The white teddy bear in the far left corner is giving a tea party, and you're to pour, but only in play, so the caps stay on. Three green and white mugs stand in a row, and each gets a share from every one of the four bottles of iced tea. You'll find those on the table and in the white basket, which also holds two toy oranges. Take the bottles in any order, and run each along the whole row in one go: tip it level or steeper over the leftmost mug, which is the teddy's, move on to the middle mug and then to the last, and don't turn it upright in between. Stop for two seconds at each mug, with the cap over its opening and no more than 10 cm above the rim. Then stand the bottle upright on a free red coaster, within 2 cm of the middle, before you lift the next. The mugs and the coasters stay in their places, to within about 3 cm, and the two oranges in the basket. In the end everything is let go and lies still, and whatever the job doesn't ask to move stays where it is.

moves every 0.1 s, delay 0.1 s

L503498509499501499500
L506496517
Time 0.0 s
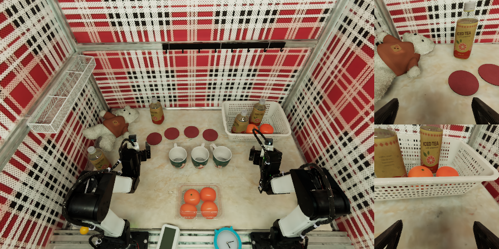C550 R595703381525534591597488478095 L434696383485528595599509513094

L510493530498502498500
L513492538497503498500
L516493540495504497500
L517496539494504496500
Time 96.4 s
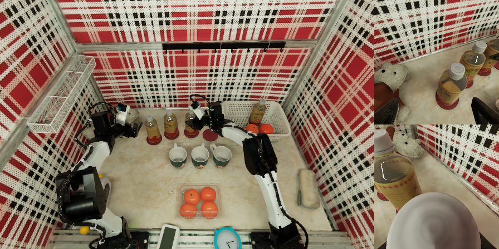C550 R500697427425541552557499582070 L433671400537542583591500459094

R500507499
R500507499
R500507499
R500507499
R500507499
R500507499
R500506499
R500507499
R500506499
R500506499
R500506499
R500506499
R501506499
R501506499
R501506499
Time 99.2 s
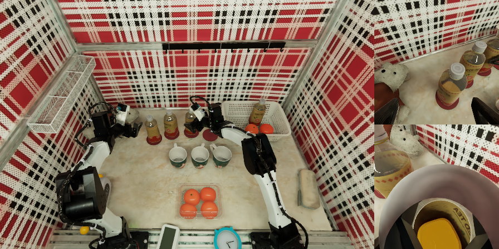C550 R500700427426542552558500582094 L433671400537542583591500459094

R507482495
R514472490
R523461484500500500500
R531447484502501501500
R535435490507503503500
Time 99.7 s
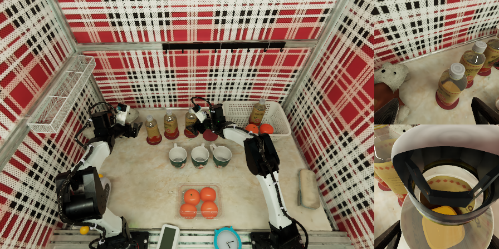C550 R506703422429550549559505581094 L433671400537542583591500459094

R535428494510503504500
R535435497510505504500
R536446498509506503500
R538456498507508502500
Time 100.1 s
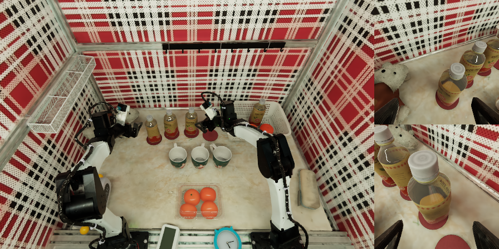C550 R518691420432550554564504577094 L433671400537542583591500459094

R540459500507509501500
R542459502508511501500
R543457503509512501500
R543458504509512502500
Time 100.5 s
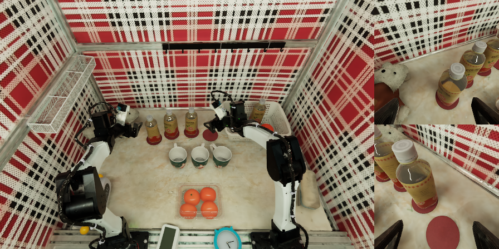C550 R532690418439553559572505570094 L433671400537542583591500459094

R543458505509513502500
R543460505509513502500
R544461504509514501500
R544462505509514501500
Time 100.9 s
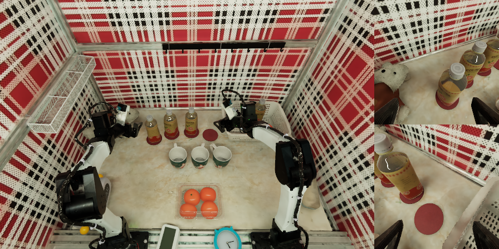C550 R545689418448555566580504560094 L433671400537542583591500459094

R544462505509514501500
R544463506509514502500
R544464505509514501500
R545465506509514501500
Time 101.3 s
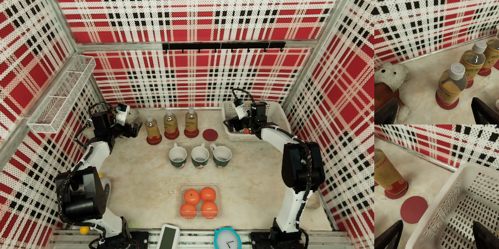C550 R558688418457556571587503550094 L433671400537542583591500459094

R544465506510514501500
R545466507510514501500
R545467508510514501500
R544467511511514501500
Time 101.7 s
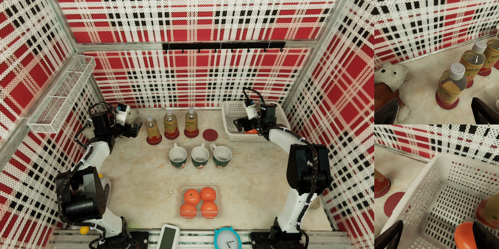C550 R572689418468558575593502537094 L433671400537542583591500459094

R544467512511514500500
R544468514512513500500
R541470516512512500500
R531470516512509500500
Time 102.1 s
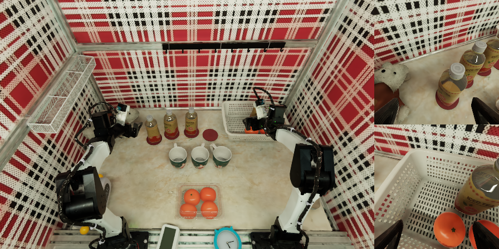C550 R587690419480559579597502523094 L433671400537542583591500459094

R525472517512508500500
R522474518512507500500
R522475519511507500500
R522475519511507500500
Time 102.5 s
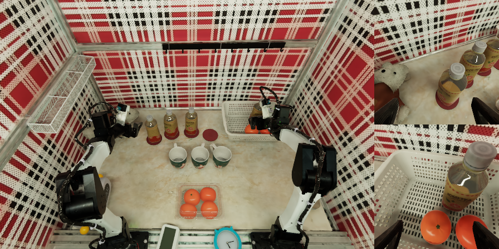C550 R593691420485559580599501517094 L433671400537542583591500459094

R517472518512505500500
R514470518512504500500
R513469518512504500500
R514470518512504500500
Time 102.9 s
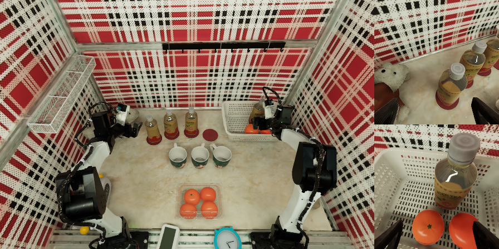C550 R597692421488559580599502514094 L433671400537542583591500459094

R515470518512504499500
R516471517512504499500
R513470517512504499500
R510469516512503499500
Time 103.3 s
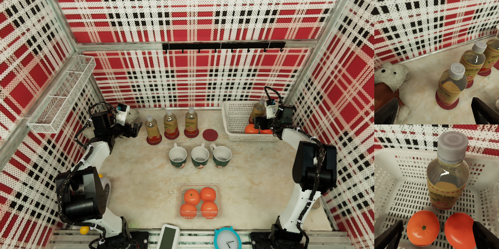C550 R600693421490559580599501511094 L433671400537542583591500459094

R507468516512502500500
R507468516512502500500
R506468516512502500500
R506469516512502499500
